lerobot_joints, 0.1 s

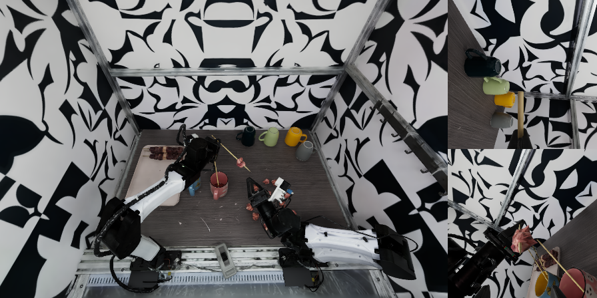R joints 69 54 19 43 46 53, 214 -78 274, 91 39 11, 29 -43 -86, 52. L joints -34 86 64 9 -7 -86, 413 47 282, 86 -45 -25, 18 -20 96, 3. Camera -128 41 909, 62 -2 -78, -2 -100 1
{"right_j1.pos": 69.4, "right_j2.pos": 53.6, "right_j3.pos": 19.5, "right_j4.pos": 42.9, "right_j5.pos": 45.9, "right_j6.pos": 53.2, "right_grip.pos": 55, "left_j1.pos": -33.9, "left_j2.pos": 86.2, "left_j3.pos": 64.0, "left_j4.pos": 8.6, "left_j5.pos": -7.1, "left_j6.pos": -86.0, "left_grip.pos": 3}

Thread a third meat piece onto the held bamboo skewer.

{"right_j1.pos": 62.2, "right_j2.pos": 50.5, "right_j3.pos": 17.0, "right_j4.pos": 24.2, "right_j5.pos": 35.9, "right_j6.pos": 54.9, "right_grip.pos": 55, "left_j1.pos": -30.4, "left_j2.pos": 85.9, "left_j3.pos": 63.5, "left_j4.pos": 8.8, "left_j5.pos": -6.8, "left_j6.pos": -85.9, "left_grip.pos": 0}
